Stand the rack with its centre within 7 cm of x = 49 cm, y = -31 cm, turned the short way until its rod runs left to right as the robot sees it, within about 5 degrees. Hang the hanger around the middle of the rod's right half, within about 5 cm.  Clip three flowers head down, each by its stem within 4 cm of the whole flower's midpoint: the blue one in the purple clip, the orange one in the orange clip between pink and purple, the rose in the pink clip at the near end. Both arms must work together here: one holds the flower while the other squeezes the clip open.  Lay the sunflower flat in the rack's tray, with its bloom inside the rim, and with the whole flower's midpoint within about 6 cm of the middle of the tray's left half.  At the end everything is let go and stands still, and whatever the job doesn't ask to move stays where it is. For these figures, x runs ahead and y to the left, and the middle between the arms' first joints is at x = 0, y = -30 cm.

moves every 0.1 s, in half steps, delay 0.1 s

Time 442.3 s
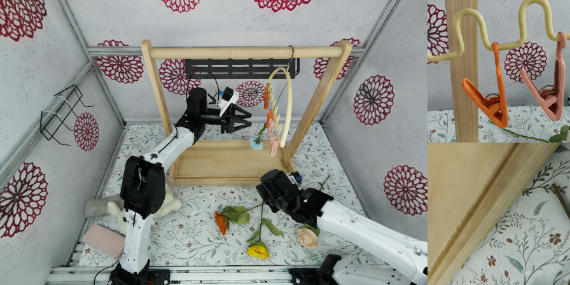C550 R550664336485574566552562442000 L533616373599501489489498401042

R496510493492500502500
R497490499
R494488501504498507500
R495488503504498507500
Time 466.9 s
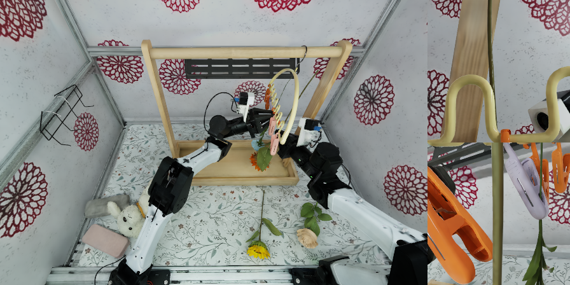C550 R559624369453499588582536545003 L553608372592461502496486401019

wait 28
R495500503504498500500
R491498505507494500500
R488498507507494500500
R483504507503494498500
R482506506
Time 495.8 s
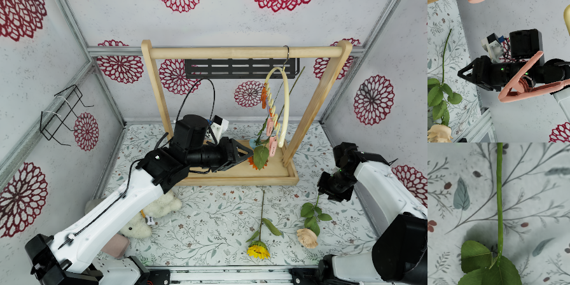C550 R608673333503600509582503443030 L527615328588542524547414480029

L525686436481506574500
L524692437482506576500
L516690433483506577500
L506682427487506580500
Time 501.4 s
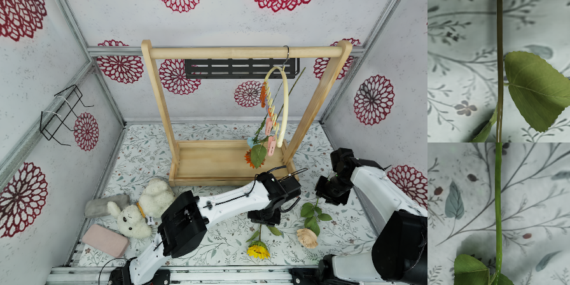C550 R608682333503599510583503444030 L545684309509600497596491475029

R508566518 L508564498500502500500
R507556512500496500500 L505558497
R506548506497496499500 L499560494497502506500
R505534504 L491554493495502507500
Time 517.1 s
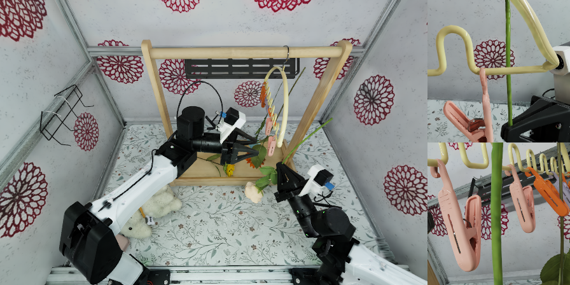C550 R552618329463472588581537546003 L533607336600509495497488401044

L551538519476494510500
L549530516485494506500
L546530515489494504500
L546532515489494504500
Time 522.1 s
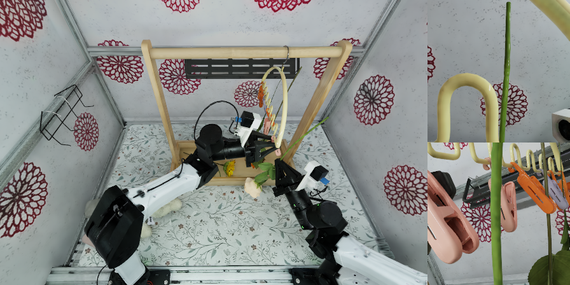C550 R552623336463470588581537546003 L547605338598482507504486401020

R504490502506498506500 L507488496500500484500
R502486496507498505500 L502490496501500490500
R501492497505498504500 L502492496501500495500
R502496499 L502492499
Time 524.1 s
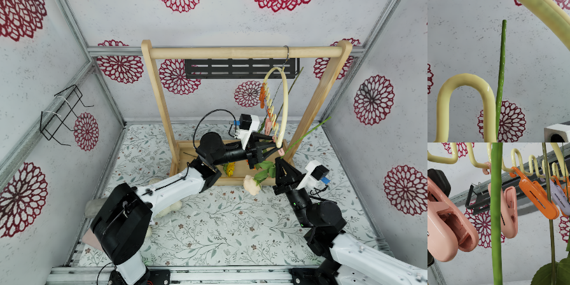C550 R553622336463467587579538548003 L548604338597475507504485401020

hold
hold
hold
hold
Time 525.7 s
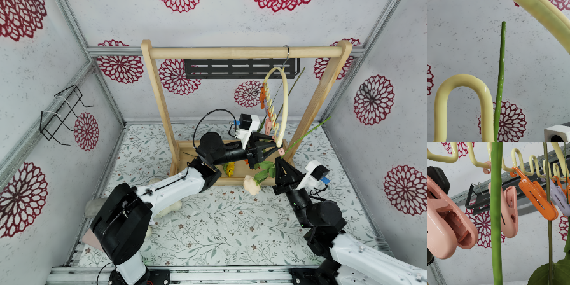C550 R553622336463467587579538548003 L548604338597475507504486401019

hold
hold
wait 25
R500498500499500498500
R501496497498498497500
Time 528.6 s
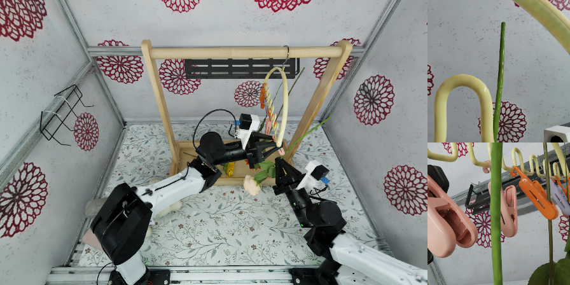C550 R553622336463467587579538548003 L548604338597475507504486401019

R501488495496496493500
R499478491497492490500
R495474491496488489500
R490472492493486488500
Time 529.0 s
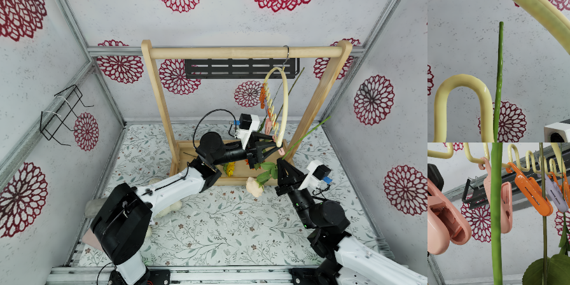C550 R555621336461471587580536548003 L548604338597475507504486401019

R487480494493488488500
R487486494494490490500
R487492498496492493500
R492490498500494496500
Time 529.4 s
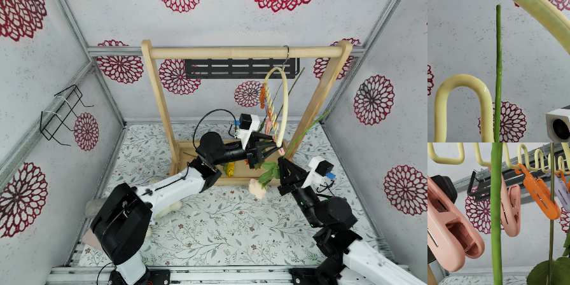C550 R554620335457476587580534549003 L548604338597475507504486401019

R494482497
R495474496505496501500
R497472495505498501500
R497474495505498501500
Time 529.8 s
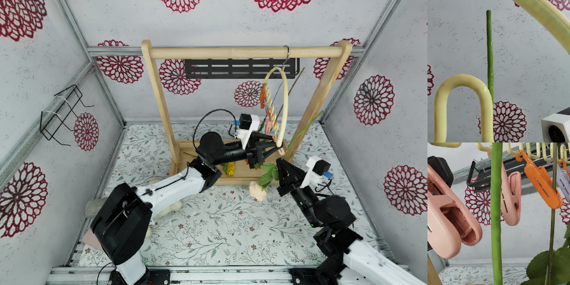C550 R553621335455478587580534550003 L548604338597475507504486401019

R500480496
R499492498
hold
hold
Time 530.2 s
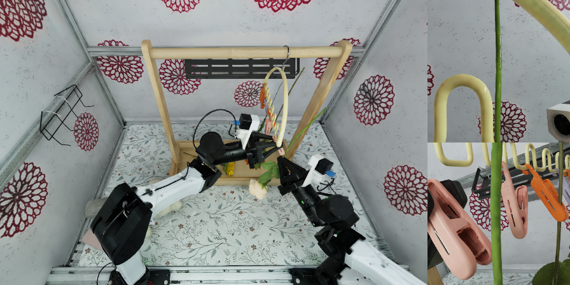C550 R553618335454476586579533551003 L548604338597475507504486401019

hold
R496498500501502502500
R492494498501504502500
R490490499
R489484497504504502500
R492486502504506502500
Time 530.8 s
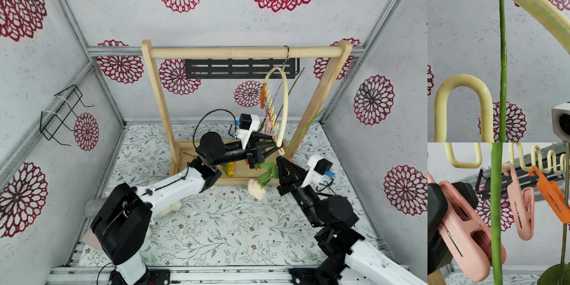C550 R552616334454475585579533552003 L548604338597475507504486401019

R492490502501506502500
R491488501502504503500
R493484500503504505500
R496490500
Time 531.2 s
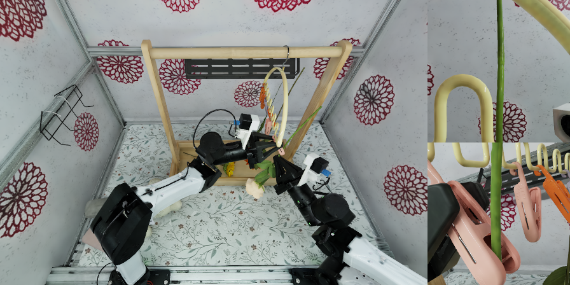C550 R549617335454477586580533551003 L548604338597475507504486401019

R500490500502504503500
R502490499502504503500
R502492499
R502492499
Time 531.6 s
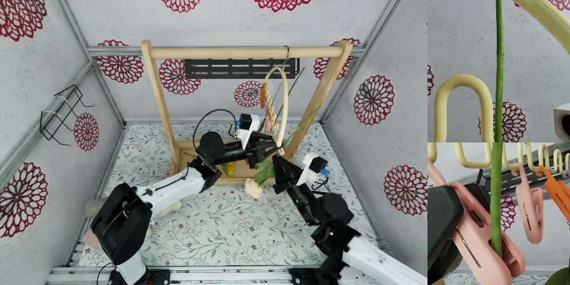C550 R549616335455476586580533551003 L548604338597475507504486401019

R502494499
R502494499
R502496499
R502496499
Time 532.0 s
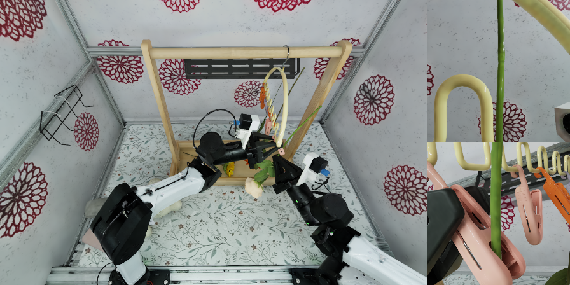C550 R549616335456476587580533550003 L548604338597475507504486401019

hold
hold
hold
hold
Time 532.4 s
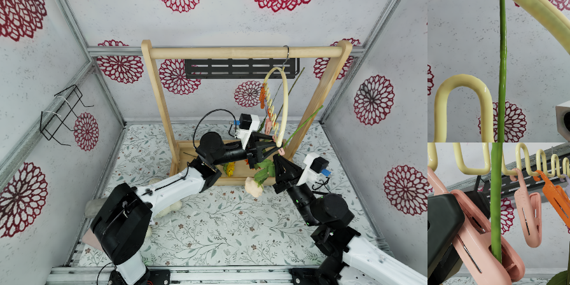C550 R549615335457475587580533550003 L548604338597475507504486401019

hold
L501502506477510497524
L502504511456518496524
L505512509460518495514
L510516501474512495500
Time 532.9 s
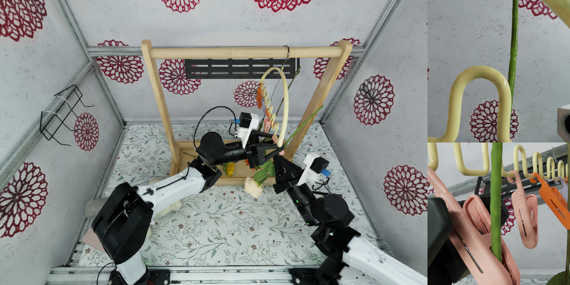C550 R549615335456475586580533550003 L549605338597475506499471404042

L510522497484508496500
L511528491487506498500
L509528495491504501500
L510528497494504501500
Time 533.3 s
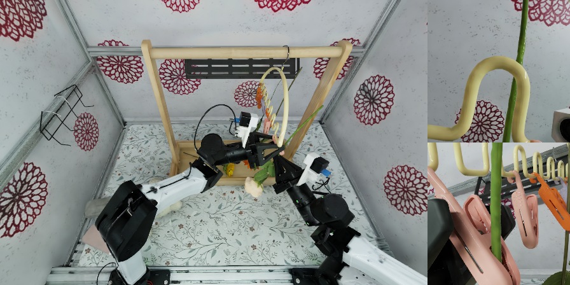C550 R549615335456475586580533550003 L549606337596474505496466406042

L493528500
L476530498498504501500
L461542497501504509500
L450538497506504515500
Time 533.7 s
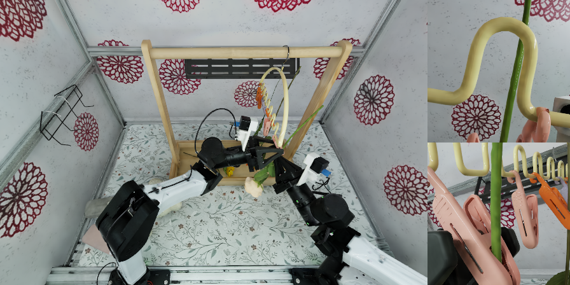C550 R549615335456475586580533550003 L548611337597476504495463407042

L436522494521506527500
L430510488536508537500
L426500481547508544500
L426500481551510547500
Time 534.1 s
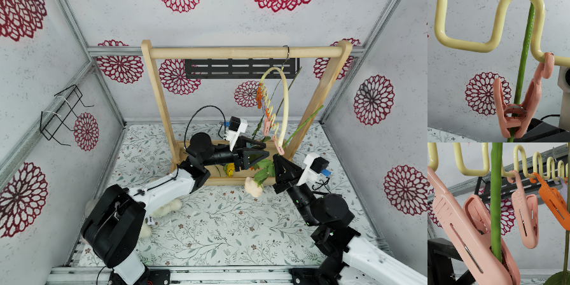C550 R549615335456475586580533550003 L537612338599490503500473404042

L441490486547508537500
L453486491542504529500
L473502490526504520500
L486510492514504512500
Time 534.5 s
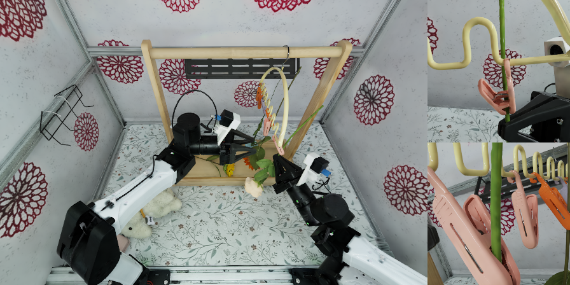C550 R549615335456475586580533550003 L530608338600503502502494400042

L490510492506504506500
L494502494504504502500
L494496494
L493496495
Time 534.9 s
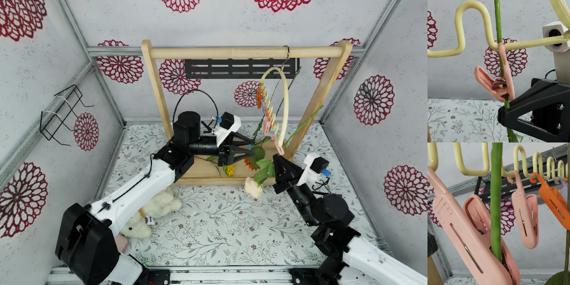C550 R549615335456475586580533550003 L529610337600507501501497400042

L495494496
L495492496
L498492497
L498492497
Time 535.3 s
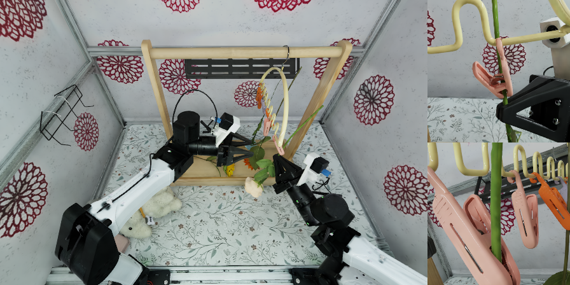C550 R549615335456475586580533550003 L529610337600507500500498400042

L499492498
L500494500
hold
hold
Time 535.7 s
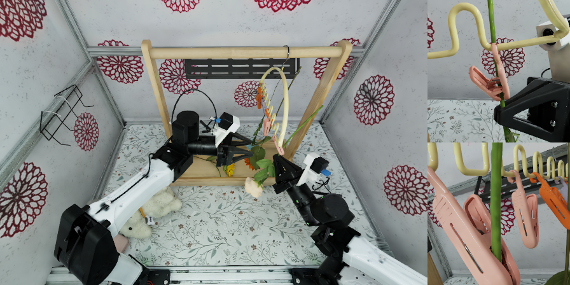C550 R549615335456475586580533550003 L528609337600507500500498400042

hold
hold
hold
hold
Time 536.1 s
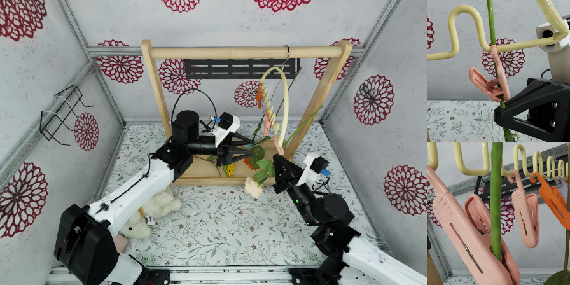C550 R549615335456475586580533550003 L528609337600507500500499400042

hold
hold
hold
hold
hold
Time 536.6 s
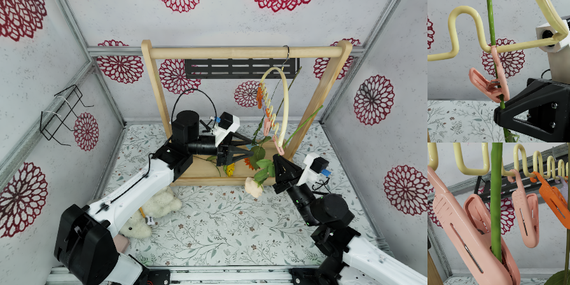C550 R549615335456475586580533550003 L528609337600507500500499400042

hold
hold
hold
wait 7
R500500500500500500533 L482500501
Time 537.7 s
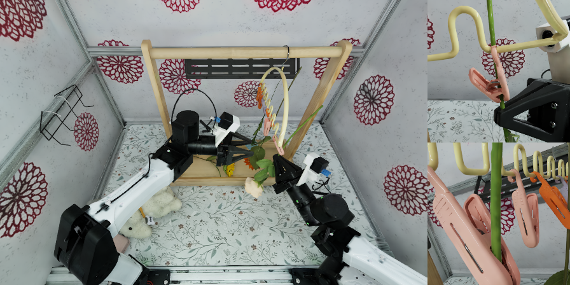C550 R549615335456475586580533550003 L528609337600507500500499400042

R500500500500500500533 L466500501
R500500500500500500519 L451500499
L446502490
R508510486 L450510485498506501500
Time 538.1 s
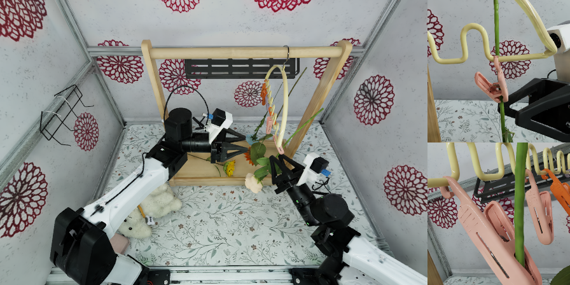C550 R549615335456475587580533550035 L522606339600506503503500400042

R518520471498500497500 L454518485497508502500
R525526460 L471522487496508505500
R528526456 L486522488496508505500
R526534461495500496500 L497520488497508502500
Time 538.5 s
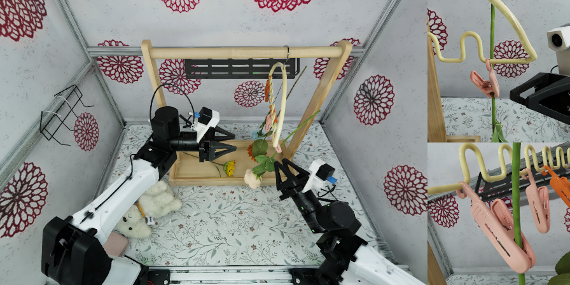C550 R553617328456473586579534551035 L516606338600506502502500400042

R526542466493498492500 L500516488497506502500
R526546469490494492500 L499516491
R526546469490488492500 L499516491
R540540474491486493500 L500514493
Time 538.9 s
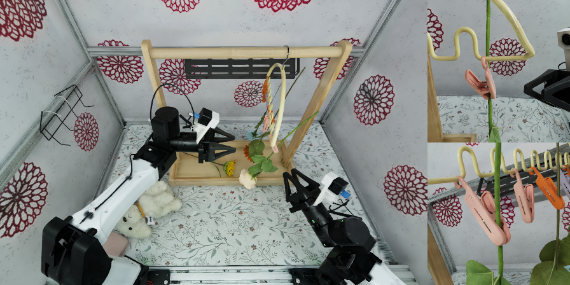C550 R559619322455472585579533552035 L516606338600506501501499400042

R552536479493484495500 L500510496
R563530489494492497500 L501504497
R560524492495498499500
R521522492493490500500
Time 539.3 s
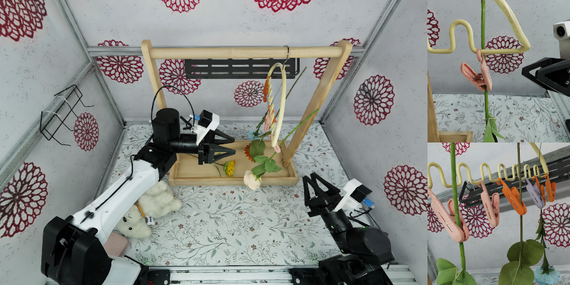C550 R575621321463471588583532545035 L516608337600507500500498400042

R490516492493484500500
R472510491495480499500
R480506493497486499500
R488504495497492499500
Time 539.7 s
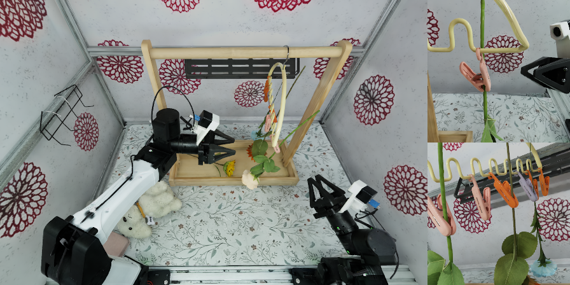C550 R575623320459473587581533548035 L516608337600507500500498400042

R492504498498494501500
R496502498
hold
hold
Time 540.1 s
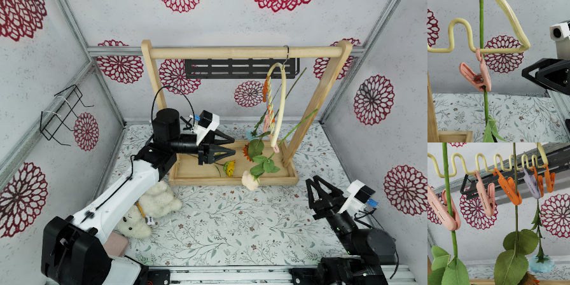C550 R574623320457474586580533550035 L516608337600507500500498400042

hold
hold
hold
hold
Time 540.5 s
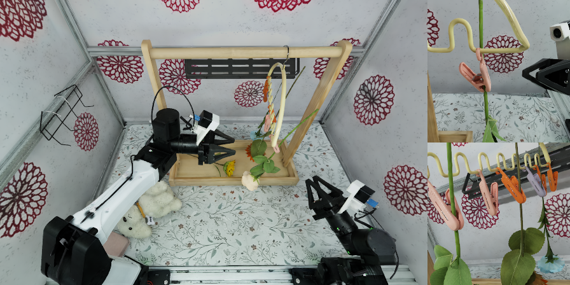C550 R574623320456474586580533551035 L516608337600507500500498400042

hold
hold
hold
hold
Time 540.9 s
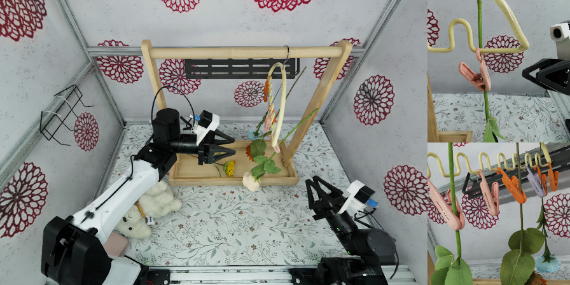C550 R574623320456473586580533551035 L516608337600507500500498400042

hold
hold
hold
hold
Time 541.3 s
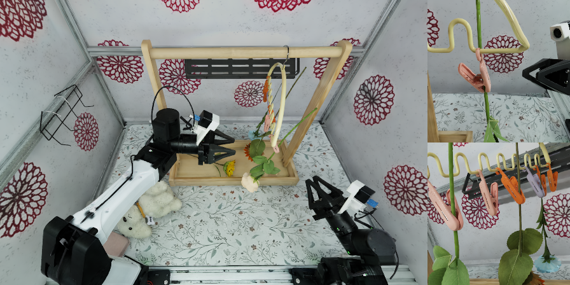C550 R574623320456473586580533551035 L516608337600507500500498400042

hold
hold
hold
hold
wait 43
done
